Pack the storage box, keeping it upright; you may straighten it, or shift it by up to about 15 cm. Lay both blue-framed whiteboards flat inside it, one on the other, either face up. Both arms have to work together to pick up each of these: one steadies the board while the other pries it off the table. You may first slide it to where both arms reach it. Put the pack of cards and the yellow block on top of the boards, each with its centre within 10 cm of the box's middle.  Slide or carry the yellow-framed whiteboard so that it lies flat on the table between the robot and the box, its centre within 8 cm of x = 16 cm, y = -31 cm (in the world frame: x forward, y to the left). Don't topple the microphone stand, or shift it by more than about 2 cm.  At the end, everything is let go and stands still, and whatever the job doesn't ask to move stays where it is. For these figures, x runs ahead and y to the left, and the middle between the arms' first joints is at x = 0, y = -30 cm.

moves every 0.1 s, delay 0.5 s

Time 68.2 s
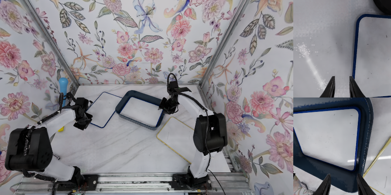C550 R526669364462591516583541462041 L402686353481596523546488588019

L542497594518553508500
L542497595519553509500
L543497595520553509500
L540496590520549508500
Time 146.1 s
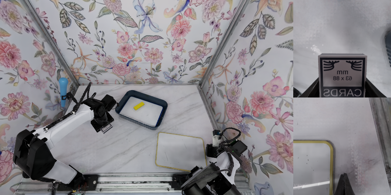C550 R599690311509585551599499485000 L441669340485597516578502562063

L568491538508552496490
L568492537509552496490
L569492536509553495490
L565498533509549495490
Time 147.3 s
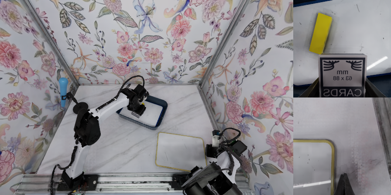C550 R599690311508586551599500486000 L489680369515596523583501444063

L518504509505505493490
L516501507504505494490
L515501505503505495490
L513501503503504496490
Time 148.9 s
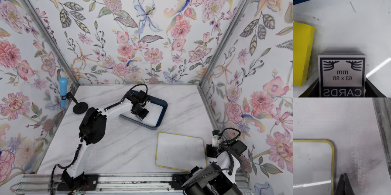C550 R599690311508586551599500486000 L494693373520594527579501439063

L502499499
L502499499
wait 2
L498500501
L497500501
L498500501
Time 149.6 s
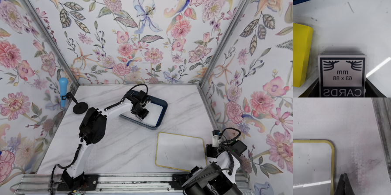C550 R599690311508586551599500486000 L495693373521594527579500438063

R502500501501500499500 L498500501
R503501502502501498500 L498499501
R502504502 L498500501500499500520
R501508502 L498500501500499500520
R497514499500502501500 L497492500500499500518
R493519496498504504500 L495484499
R487517496497504504500 L492464495
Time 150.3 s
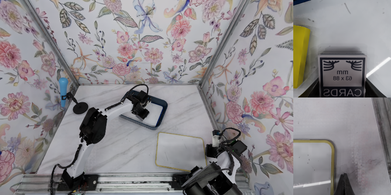C550 R599690311508585551599499486000 L495693373521594527578500438063

R481514498498504503500 L491444493
R475510502499502502500 L488427490
R472507504499501501500 L484414487504499498500
R473505505 L472413478505498498500
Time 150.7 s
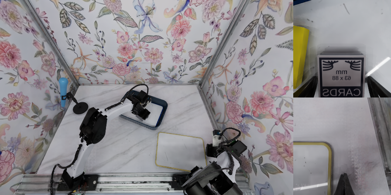C550 R600692312510585552599499484000 L495693372521594526578499438082

R472506504499501501500 L463418471505498498500
R473507502 L457432468503497499500
R473508501498502501500 L455445469502496500500
R475508500498502501500 L465462477501497501500
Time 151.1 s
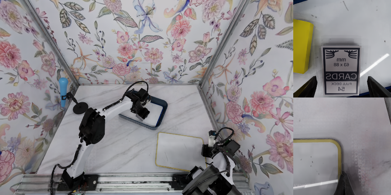C550 R593693313508585551599500485000 L493683369519595523578499438082

R477508500498503501500 L473474482
R478507500499503501500 L483483489
R478507500499503501500 L487488493
R479507500499503501500 L489487496503499500500
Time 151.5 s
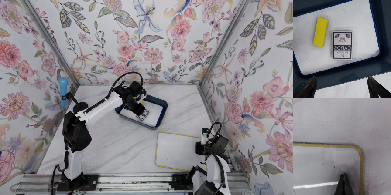C550 R583693317506585553600499490000 L484661361522594527580499439082

R480506501499503501500 L490486497504499499500
R480506501500503500500 L491485498504499499500
R481505502501503500500 L494484500504499498500
R481505503501503500500 L497488502504499499500
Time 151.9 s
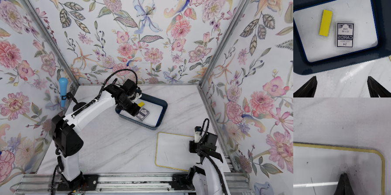C550 R574693319503585553600499495000 L480658357520595525580499440082

R481503505502504500500 L499496502
R479503506502503500500
R478502507502503500500 L500502502
R478501508503503500500 L500502502
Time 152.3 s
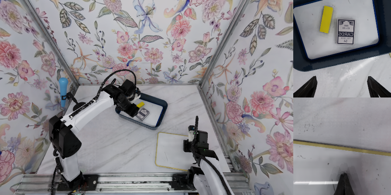C550 R565693320499585552600501500000 L478655356520594526581499441082

R476499508503502500500 L501502501
R474499507503502500500
R473500506502501500500 L501502500
R473500506502501501500 L501502500
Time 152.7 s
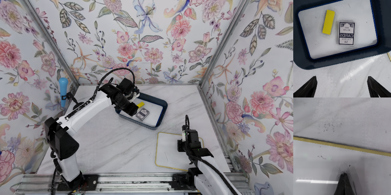C550 R556694321497585552600502504000 L477654356521594527581499441082

R474501504501501501500 L501502499
R474502502501500500500 L501502500
R474503501501499500500 L500502500
R476503501501499500500
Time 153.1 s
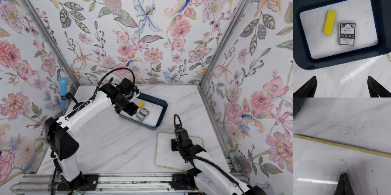C550 R546694322495585552600501508000 L477654357520594528581500441082

R478503500500500500500
R479504498499498499500 L501502500
R479505496498496498500
R492503498
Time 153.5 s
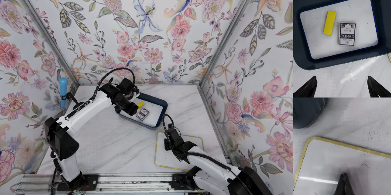C550 R536694323492585552599501513000 L477654357520594528581500441082

R504502500500500499500
R510501500
R510501500501502500500
R508501498
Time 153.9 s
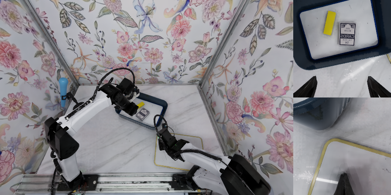C550 R528694323490586551598501517000 L477654357520594528581500441082

R507502497
R506503497
R506504496
R506504496
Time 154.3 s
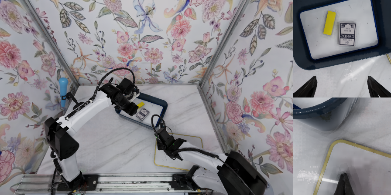C550 R528694324490586551599501517000 L477654357520594528581500441082

R506504496
R505503498
R503501500
hold
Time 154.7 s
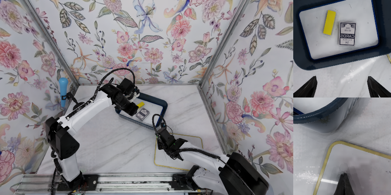C550 R528693324490585551599502517000 L477654357520594528581500441082

hold
hold
R503495500
R504491500
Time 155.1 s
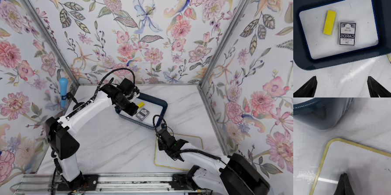C550 R529694323491586551599501517000 L477654357520594528581500441082

R519485498497502498500
R532482495493503496500
R549486490487502496500
R556493483482499496500
R556500478481496499500
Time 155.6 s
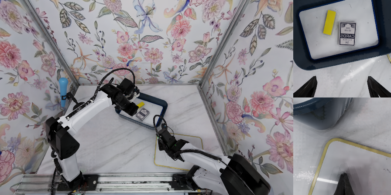C550 R530693323491585551599501517000 L477654357520594528581500441082

R549502476482492502500
R540499481487489507500
R535495488492487510500
R534492494498489511500
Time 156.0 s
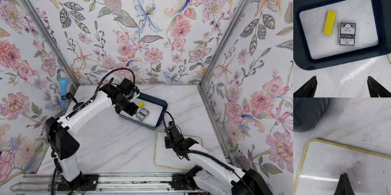C550 R546689323498589546600499506000 L477654357520594528581500441082

R536492498502491512500
R542492500507496511500
R548492502510499511500
R553493500511505509500
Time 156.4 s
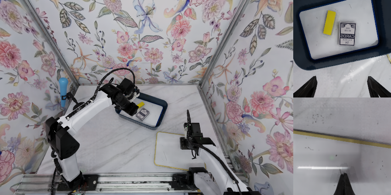C550 R567691317499595531600501500000 L477654357520594528581500441082

R557495499512509507500
R536498504510504504500
R514501509509499502500
R497503513507494502500
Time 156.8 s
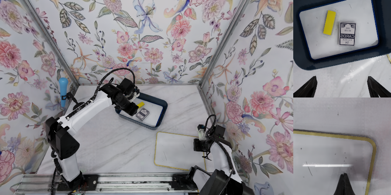C550 R584691314492594532599511493000 L477654357520594528581500441082

R492506511505496503500
R489509507503496505500
R487510506502497505500
R488507506502497505500
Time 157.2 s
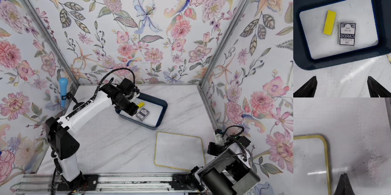C550 R600692311493592539597515481000 L477654357520594528581500441082

R489505506502498505500
R491502505502498505500
R492501505502499505500
R491501505502499505500
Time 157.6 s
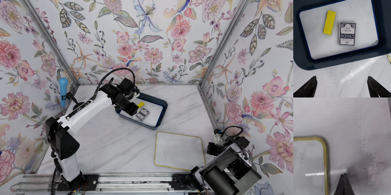C550 R599694312492591540597516484000 L477654357520594528581500441082

R491501505502499505500
R491501504502499505500
R492501503501499505500
R493501502501499504500
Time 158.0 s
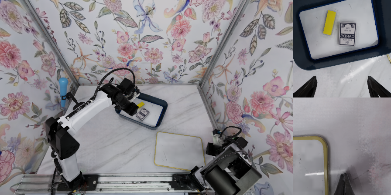C550 R599695312492591540598515484000 L477654357520594528581500441082

R495501501500500503500
R496501501
R497501500
R498501499
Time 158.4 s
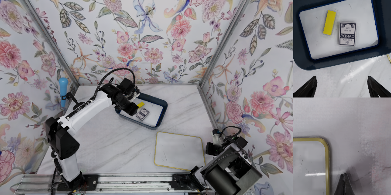C550 R598695313490590542597517486000 L477654357520594528581500441082

R499501499
R499501498
R499501498
hold
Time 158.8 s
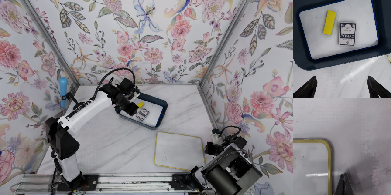C550 R597695314489590542597518486000 L477654357520594528581500441082

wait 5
R497501499
R496501499499501501500
R492502499
R488502499499501502500
R481502501
R478502502499499501500
R476502504
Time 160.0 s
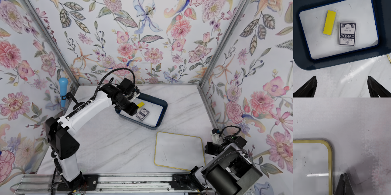C550 R597695314489590543597519485000 L477654357520594528581500441082

R477502504
R500500500500500500500
R500500500500500500500
R508500498
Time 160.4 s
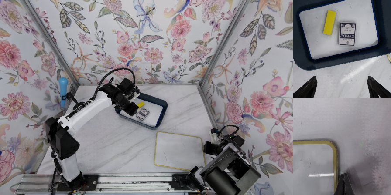C550 R593695315487589543597521486000 L477654357520594528581500441082

R508499499499500497500
R508500499499500496500
R508500498499500496500
R506500499499500495500
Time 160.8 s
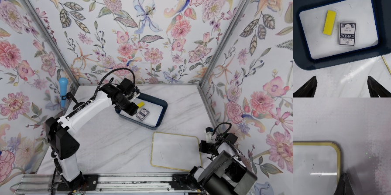C550 R588695316482588544596525488000 L477654357520594528581500441082

R503500499498500495500
R499500500498499495500
R496500501499500495500
R491500502499499495500
R488501503499499495500
R485501505499498496500
R484501505499499496500
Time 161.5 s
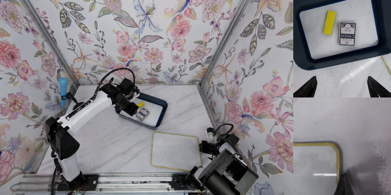C550 R588695316483588543596525487000 L477654357520594528581500441082

R483501505499498496500
R500500500500500500500
R500500500
R507500499
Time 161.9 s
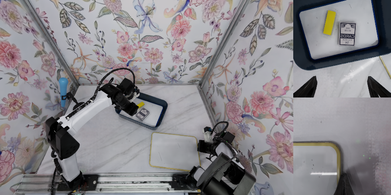C550 R584695317485590542597521490000 L477654357520594528581500441082

R505499500
R505499500
R505500500
R506498497498499497500
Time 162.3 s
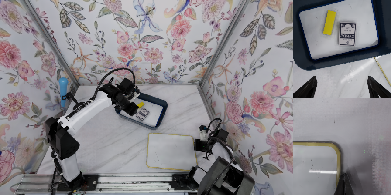C550 R581695318482589542597523492000 L477654357520594528581500441082

R507497493497499496500
R506497487496498496500
R505497481495498496500
R501498482495498495500
R498498485495497495500
R493499492497497496500
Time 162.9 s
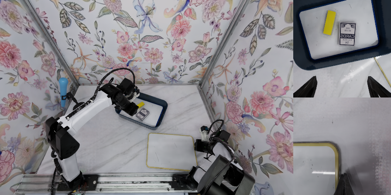C550 R581695317482589541597523492000 L477654357520594528581500441082

R490498498500497497500
R484498502501497498500
R481498503
R477499504
